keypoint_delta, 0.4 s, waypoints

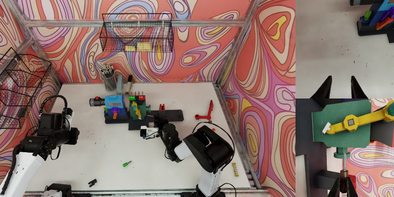R 41 780 511, -36 19 91, 0 -98 21, 12. L -344 700 379, 3 79 61, 100 1 -7, 31. Camera 880, 0 77 64, 100 0 0

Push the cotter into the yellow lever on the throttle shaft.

R492491530464468489455491476 L500500500495500500504500500
